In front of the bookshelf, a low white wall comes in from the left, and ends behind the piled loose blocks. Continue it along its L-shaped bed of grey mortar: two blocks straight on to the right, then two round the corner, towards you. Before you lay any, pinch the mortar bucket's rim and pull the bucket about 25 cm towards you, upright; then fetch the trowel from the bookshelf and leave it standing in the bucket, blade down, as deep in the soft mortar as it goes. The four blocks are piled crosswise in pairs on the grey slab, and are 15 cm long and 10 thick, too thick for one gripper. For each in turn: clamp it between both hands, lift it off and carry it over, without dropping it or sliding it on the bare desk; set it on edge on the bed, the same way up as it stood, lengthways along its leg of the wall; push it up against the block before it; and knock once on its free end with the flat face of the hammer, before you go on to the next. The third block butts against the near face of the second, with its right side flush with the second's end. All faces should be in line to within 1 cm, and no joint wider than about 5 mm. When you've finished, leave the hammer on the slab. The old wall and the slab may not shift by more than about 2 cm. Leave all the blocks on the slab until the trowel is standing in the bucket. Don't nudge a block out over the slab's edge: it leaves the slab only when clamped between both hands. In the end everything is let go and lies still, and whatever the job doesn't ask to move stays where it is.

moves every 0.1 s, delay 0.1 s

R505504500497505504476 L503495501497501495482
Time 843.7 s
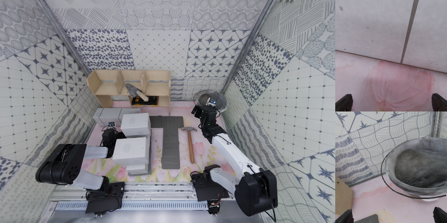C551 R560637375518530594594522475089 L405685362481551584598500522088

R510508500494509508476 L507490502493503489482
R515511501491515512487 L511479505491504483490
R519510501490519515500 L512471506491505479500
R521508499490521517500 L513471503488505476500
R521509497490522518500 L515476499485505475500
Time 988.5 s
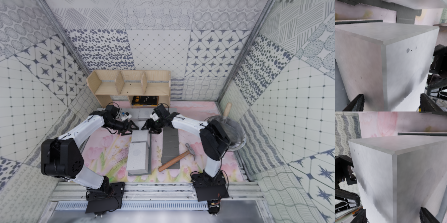C551 R465660342421562497562579506058 L451666347572569507568427505062

R493487500502498504500 L504490503501501496500
R493487500502498504500 L504490503501500496500
R493487500502498504500 L504491503501500496500
R493487500502498504500 L504493503501500497500
R493488500502498504500 L504493503501500497500
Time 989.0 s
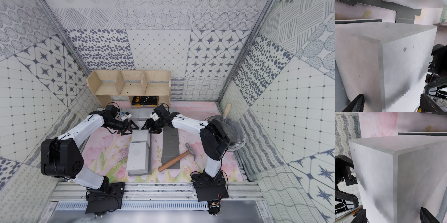C551 R465660342422562497562578506058 L451665347572569506568427505062

R490488495502495506500 L507493502501501494500
R488488490501493508500 L510493501501501491500
R484481490503491512493 L514492500500502488493
R481475489504489515493 L518491498500503485493
R478467487505488518491 L523484497500504482491
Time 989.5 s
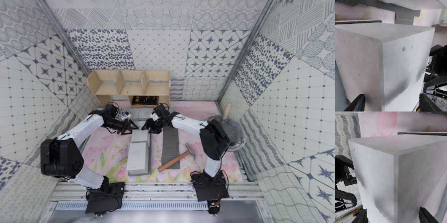C551 R465660342422562497562578505054 L450664347573568507568427506058

R475458486506486520495 L529478496500506479494
R474452486506486521494 L530475497499507479494
R473447486507485522500 L531472496499507478500
R474444488507486522495 L530468498500507479495
R475440490507486522500 L528464499501506479500
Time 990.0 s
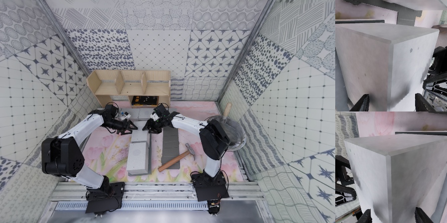C551 R466660342423563496563577504047 L449665347573568506568427508050

R475438491508486522500 L528461500502506480500
R475437490508486522500 L527460500502506480500
R476437490507486522495 L527462499502506480495
R478438489507487521495 L526463499502506480495
R477439488507486522500 L527465499502506480500
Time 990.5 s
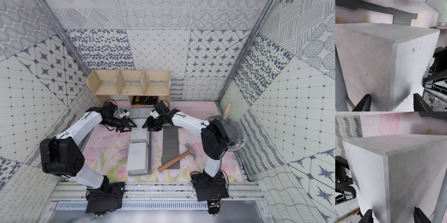C551 R466655344422563497563578504043 L449660349573568507568427508045

R476440488508486522500 L528467499502506480500
R476444487508486522500 L529470498502507480500
R477446486508486522500 L529473497502507480500
R476449485508486522500 L529475496502507480500
R476449485508486522500 L529475496502507480500
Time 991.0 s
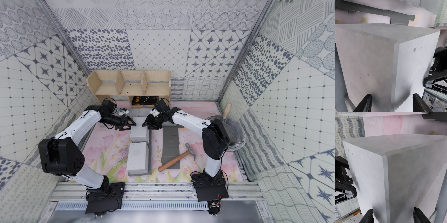C551 R466653345422563497562578505043 L449657350573568508568427507044

R476449485508486522500 L529475496502506480500
R476449485508486522500 L529475496502507480500
R476449485508486522500 L529475496502507480500
R476449485508486522500 L529475496502507480500
R480452482508485523500 L539473494504510479500
R483455479508484523500 L550470492507513478500
R491456481508485523500 L556472495507514480500
R498457482508487522500 L559475498507514483500
R505458483507489521500 L563476500505514484500
R511460485507490520500 L565476502505513484500
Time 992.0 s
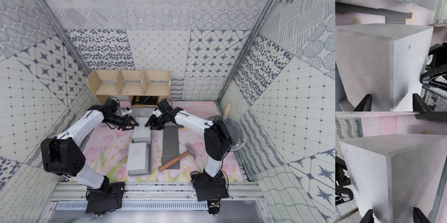C551 R471654345422562497562578503042 L454657351573568506568427502044

R514460486507490519500 L568475504506513484500
R515462486507490519500 L568474505506512485500
R516464485507489518500 L568474505507511485500
R517467484506488518500 L568475506507509485500
R517469483505487517500 L567475506508508485500
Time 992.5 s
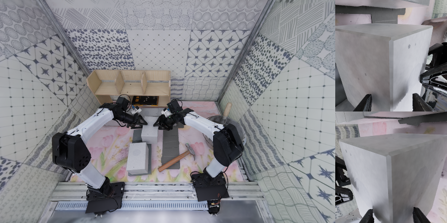C551 R485654346422562501562578499042 L468657352573568501568427498044

R518471482504486517500 L567474507508507486500
R518473483504486518495 L567474508509507486500
R518474482503487518505 L567473508511507486500
R516476481503487518500 L567475508512507485500
R514476481503487519500 L567476507512507485500
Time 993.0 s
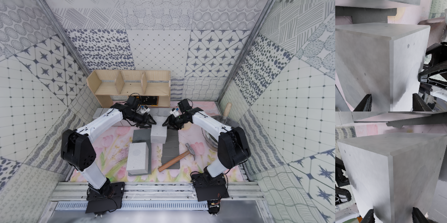C551 R499655347422562501562578498040 L483658354574568500568426497044

R510483481501488520500 L567479505512508484500
R507489480499488521500 L568482503512509483500
R505491480498489521500 L567483501512509483500
R505491480497489521500 L567484500513509483500
R501490483499490522500 L564484500513509483500
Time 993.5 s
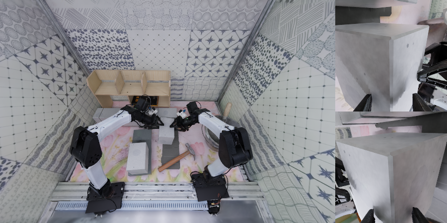C551 R511660348422562501562578497040 L495663354574568500568426497044

R497490486499491523500 L561486499513510483500
R492490487499491522500 L556486499512510483495
R487489490500492522500 L551486500512510483495
R482487490500492522500 L546483500512510483500
R480486488499492522500 L543482499512511482500
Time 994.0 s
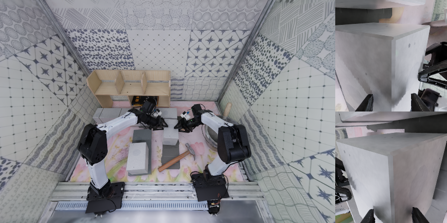C551 R518666349421562502562579497040 L501669355573568500568427498041

R479484486498492522506 L541480497512510483500
R479483485498492521500 L540480496512510483500
R479480486498492521500 L539476498512510483500
R479480488499493520500 L538474501513509482500
R480478491499493520500 L536473502512509483500
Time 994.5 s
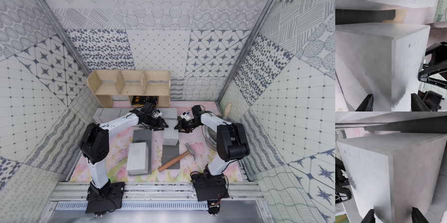C551 R518669350421561502561579498039 L501672356573568500568427498041

R480476494500493519500 L533473504510509484500
R480477495499493519500 L534472504510509483500
R481477495498493518500 L535471505510510482500
R481477497499494518500 L536470506510510482500
R482478499500494517500 L537470508510511482500
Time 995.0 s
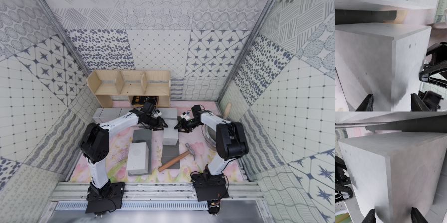C551 R518669350420560500560580496038 L500672357573568499568427499041

R482478500501494517500 L537470508511511482500
R482478500501494517500 L538470509512511482500
R482478498501494517507 L538469507512510482500
R482477497501494516500 L538469506512510483500
R482479495501494515500 L538471504512510484500
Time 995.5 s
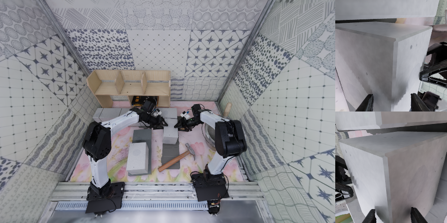C551 R518669353420559500559580496037 L500672359573568499568427500041

R482480494500494515500 L537473503511510484500
R483482492500494513514 L536478501510509486500
R483483491500494512500 L535481501510508487500
R484486491500494511496 L534483501510508488500
R487491490500494508490 L533486500509508489500
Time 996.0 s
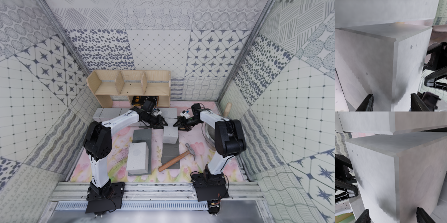C551 R517668353419558500558581496048 L500672360574568498568426501040

R487491490500494508494 L532489500508507490500
R486490489500494508500 L532491500508507491500
R486490489500494508500 L532491500508507491500
R486491489500494508500 L531493500508507492504
R487492489499494507500 L530495500508506493500
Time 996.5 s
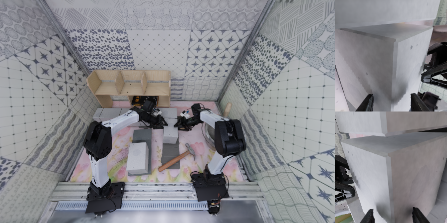C551 R517668353419559500559581496041 L500672360573568498568427501041

R487492489499495507500 L530495500508506492500
R488492489499495507500 L531495500508506492500
R488492489499495507500 L530495500508506492500
R488492489499495507500 L530495500508506492500
R488492489499495507500 L530495500508506493500
R488492489499495507500 L530495500508506492500
R488492489499495507500 L530495500508506492500
R488492489499495507500 L531495500508506492500
R486490487501495507500 L528496501509505493500
R484487484503495507500 L526496503511504494500
R484487483502495508500 L527494502511504493500
R484486483501495509500 L528491500511505491500
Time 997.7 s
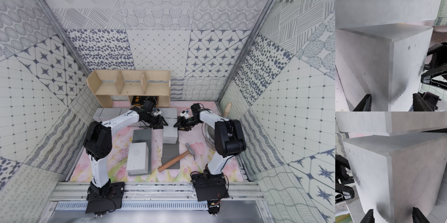C551 R517668353420560501560580497041 L500672360573568498568427501045

R485483482499495512500 L530487499512506489495
R486481482498495513500 L533482498512507488495
R486478482498494514495 L536477498513508487495
R486475482498494515495 L540472498514508486500
R486473482498494516495 L541471497514509486500
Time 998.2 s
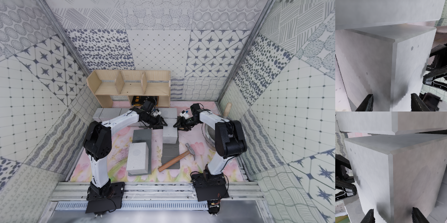C551 R517669353420561502561580499039 L499673360573569499569427502040

R486470481498494517500 L543470496514509487500
R486469481498494517500 L543469497514508487500
R486467481499493517500 L542468499514508487500
R486466482499493517500 L542466500514507486500
R486466483499494518500 L542465502515507486500
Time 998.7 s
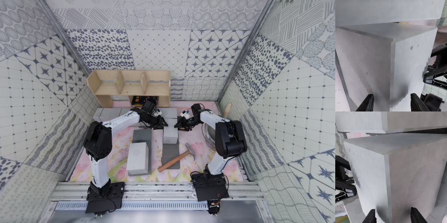C551 R518669353421561502561579498037 L500673359572569499569428500040

R485467484499494518500 L542465503515507486500
R485468486499494518500 L542464504515507486500
R484468487499494518500 L540463507515507485500
R483468489500494518500 L539463509515507484500
R482468490500494518500 L537464511514507484500
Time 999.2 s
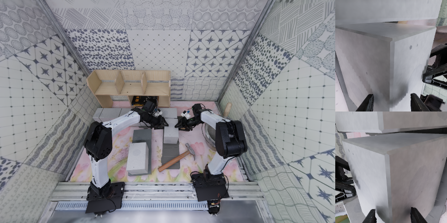C551 R519669353421561502561579498037 L501673359572570500570428500040

R482469491499494518500 L535465512513507484500
R481469492499493518500 L535466513513507484500
R480470492499493518500 L534467512513507484500
R480474489499493517500 L533471510513507485500
R481477489499493516500 L532474509513506486500
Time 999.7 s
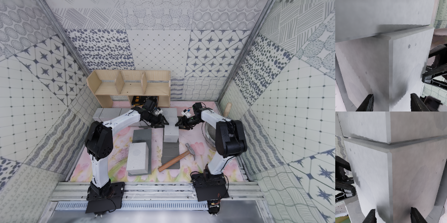C551 R519667355421561503561579499037 L502671362572569501569428499040

R482480489499494514500 L530479510512506488500
R483483489499494513500 L529483510511505489500
R483483489499494513500 L528484510511505490500
R484484489499494512500 L527485510511504491500
R484486489498495511500 L525486510511504491500
R485487488498495511500 L524486510511503492500
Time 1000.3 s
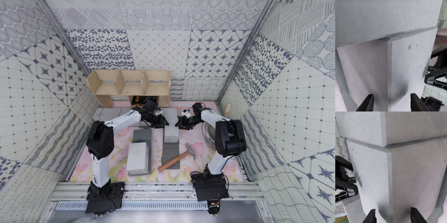C551 R519668355421561503561579499037 L502673362572570500570428500040

R485487488498495510500 L523486510511503492500
R486488488498495510500 L523488510510503493500
R486490488498495509500 L522490510510503493500
R486490488498495509500 L522490510510503493500
R486490488498495509500 L522490510510503493500
R486490488498495509500 L522490510510503493500
R486490488498495509500 L522490510510503493500
R486490488498495509500 L522490510510503493500
R486489488498495509500 L522490510510503493500
R486490488498495509500 L522490510510503493500
R486490488498495509500 L522490510510503493500
R491494488497496506520 L513495509507501497520
R497498488495498502520 L504500508504499501520
R505504487493500497512 L495506507501497506511
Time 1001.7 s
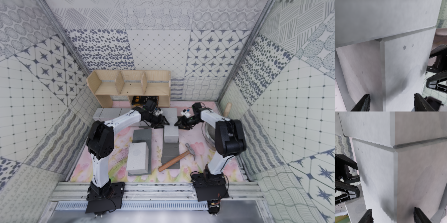C551 R518667355420560503560580501050 L503673362572569500569428499054

R513512486492502493500 L483515507498494511500
R521500489493502494500 L478503505498495509500
R529488491494502495500 L473493503499496507500
R531480491495501496500 L471482501500497505500
R532481489495501497500 L470470502501498503500
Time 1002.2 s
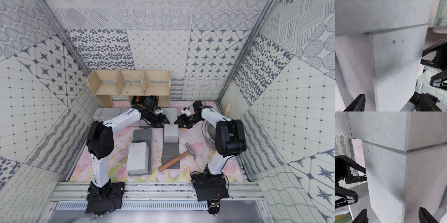C551 R520663358420560504560580503056 L501670361572570498570428501059

R523491481492500497500 L476474502503498503500
R515499477491499498500 L483485502503498504500
R510503477490499498500 L486501500501498505500
R509504479491500498500 L488509501500498506500
R509503482492501498500 L488509503501497506500
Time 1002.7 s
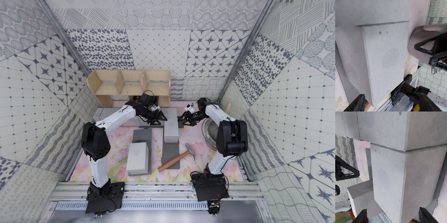C551 R525659358420560505561579504056 L498660361574568498568426500059

R509504483492501498500 L489509504501497506500
R508505481494498497500 L488508505502497506500
R507508479496494495500 L489507503502497505500
R505513475500488492514 L483505496504497505511
R505516473503482489514 L477502488506498505511
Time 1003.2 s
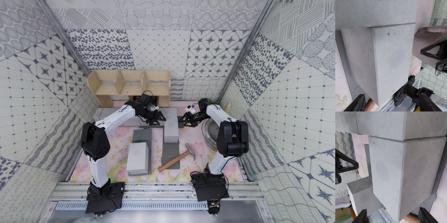C551 R527659355421562502562579505059 L495662361571570499570429501062

R505514471506478488508 L472497484508499505506
R504512470509476488500 L471493485510499504500
R504510472509476489500 L471492483510500503500
R504509473509476490500 L471495478507501503500
R505511471507476490500 L471496475505501503500
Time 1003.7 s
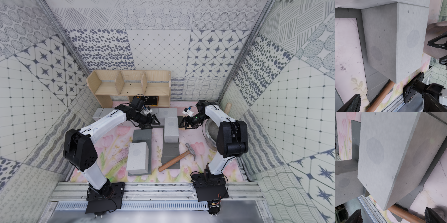C551 R528662347429570491565569530069 L483660353567574504574433497070

R505513469506477490500 L471496473504501503500
R506513468506476490500 L470497470504501503500
R507512468507476490500 L470496469504502503500
R508512470507475490500 L471496468504503502500
R510512471508475490500 L472495468503503502500
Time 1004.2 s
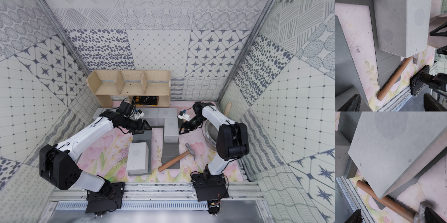C551 R529665339440578483559558557069 L471656342566575509575434492070

R512514471507475490500 L474496466502504500500
R514514472507475490500 L476495464502505499500
R514515475508475490500 L476495463502505498500
R514515477510475490500 L476494464502505498500
R514515477510475490500 L476496464503505498500
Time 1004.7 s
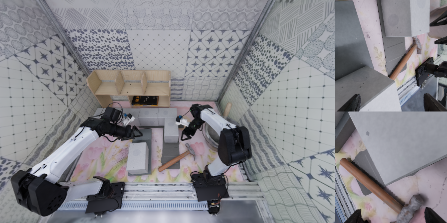C551 R532669332452585479542543580069 L459651331566574513575436486070

R514515479511474490500 L476498464504506498500
R514515479511474489500 L477503462504506497500
R514515479510475489500 L478506461505507497500
R513515480510476489500 L480509460505508496500
R512516483510477489500 L481509459505510496500
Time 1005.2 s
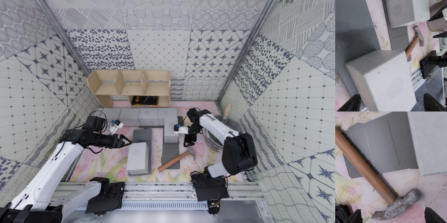C551 R535673325466592481518526595069 L446649319567572520574436479070

R509518485510476489500 L480509468504504496500
R507519486510476488500 L479509476503499497500
R505519487510476488500 L488506485501500496500
R504519488510477488500 L498503490500502496500
R504518489510477489500 L506501493499504496500
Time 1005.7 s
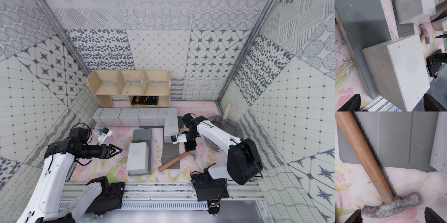C551 R536678321480597487488511599069 L436652311566570528575438477070

R503517489510477489500 L507501495498503496500
R503517489510478490500 L506501496497503496500
R503517489510478490500 L506501497497502496500
R504516486507481491500 L505501498497501496500
R504515483504484491500 L504501498498501497500
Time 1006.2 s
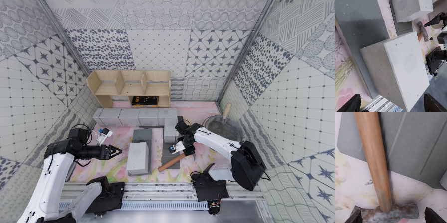C551 R535683317491599496459500591069 L436651310568569527574438474070

R506511488502490493500 L502500499
R508508493500495494500
R509505497500499495500
R509505497500500495500
R509505496499500495500
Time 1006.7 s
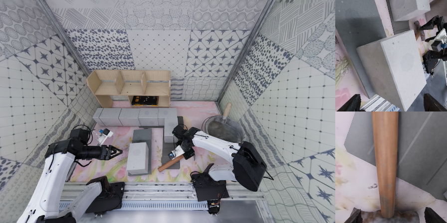C551 R534685314494600498449499586069 L437652310569567525572435474070

R509505496499500495500
R508511497499500496500
R505517498499500496500
R501521501500500498500
R497521504501501500500
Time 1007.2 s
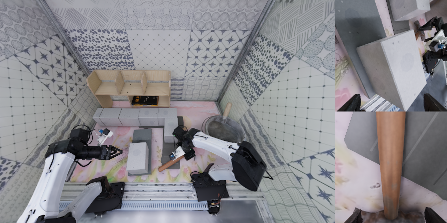C551 R536688314497600497449501586069 L437652310569567525572435474070

R495519506502501502500
R494515506502501502500
R497512503
R499511500
R502510498499500499500
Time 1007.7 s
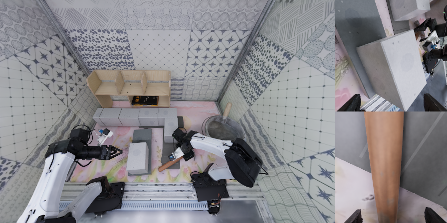C551 R535694315496600500449498586069 L437652310569567525572435474070

R503510497
R503510496498500498500
R503509496498500498500
R502506497
R502504498
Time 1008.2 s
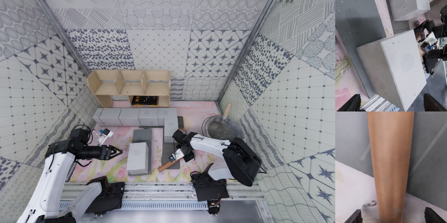C551 R536696314497600499449499586069 L437652310569567525572435474070

R501504498
R502504498
R502503498
R502503498
R501502499
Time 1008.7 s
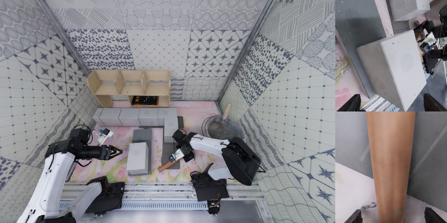C551 R536697314497600498449500586069 L437651310569567525572436474070

hold
hold
hold
hold
R499499500500501500460
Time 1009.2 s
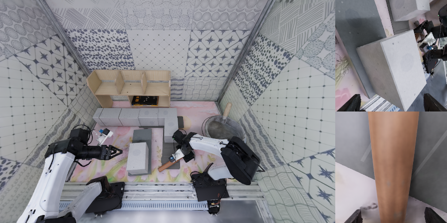C551 R536697314497600498449501586069 L437651310569567525572436474070

R498499499500502500460
R497498499501503500460
R497497498501504501470
R499496496500504500475
R501495494499504499475
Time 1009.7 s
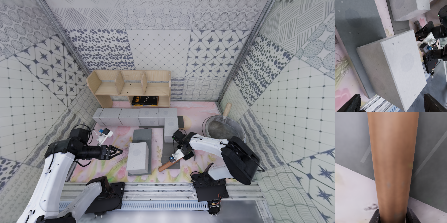C551 R536697314498600498449500586026 L437651310569567525572436474070

R500487494499504500475
R499479495499503500490
R494467495496502506490
R486457497495501513490
R485451500495501521490
